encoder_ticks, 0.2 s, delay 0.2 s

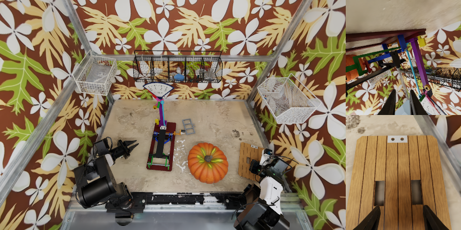R joints -45 42 11 -20 -14 -18, 178 -427 44, 58 -25 -78, -38 -93 1, 59. L joints 30 80 22 7 69 -114, 286 286 111, 65 -71 -29, 76 58 28, 19. Camera -118 66 881, 63 0 -78, 0 -100 0
1531,2532,2169,1818,1890,1839,59,2386,2959,2301,2129,2833,757,19

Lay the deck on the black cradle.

1536,2529,2168,1827,1870,1838,60,2386,2959,2301,2129,2833,757,20
